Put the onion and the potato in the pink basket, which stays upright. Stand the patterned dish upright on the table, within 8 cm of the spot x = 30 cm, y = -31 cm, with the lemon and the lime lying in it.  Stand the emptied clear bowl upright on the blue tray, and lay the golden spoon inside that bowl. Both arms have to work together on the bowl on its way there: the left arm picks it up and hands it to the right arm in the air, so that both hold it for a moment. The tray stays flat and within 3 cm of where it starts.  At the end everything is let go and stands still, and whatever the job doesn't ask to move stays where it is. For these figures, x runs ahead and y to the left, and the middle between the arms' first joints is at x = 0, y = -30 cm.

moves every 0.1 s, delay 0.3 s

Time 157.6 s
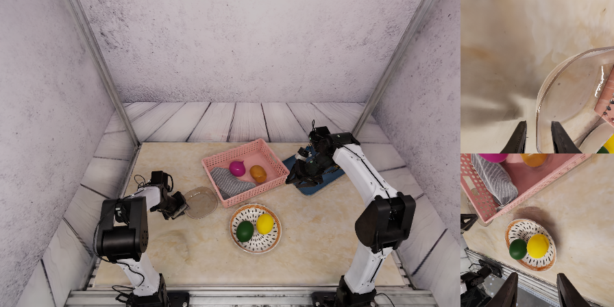C548 R558679371453588501588547493040 L455723367541588525574452547023

L500501501500500501494
L499499501501500500494
L499497502501500500495
L500498501501500500495
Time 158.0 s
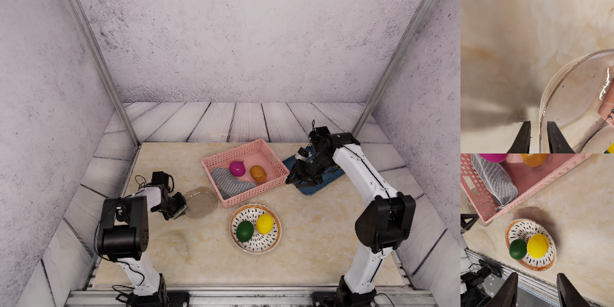C548 R558679371453588501588547493040 L455724367540588524574453548015

L500498501501500500495
L500498501500500500495
L500498500
L500498500
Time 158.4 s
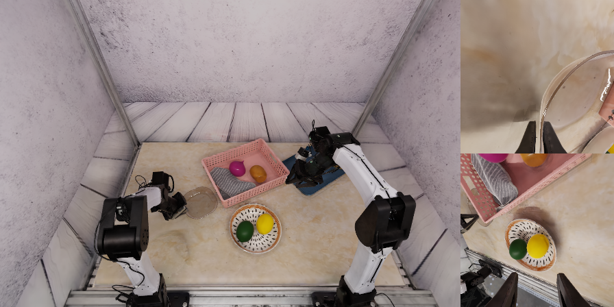C548 R558679371453588501588547493040 L454724367540588524574453548004

L500498500
L500498500500500500507
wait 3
L500498501
hold
L498489496
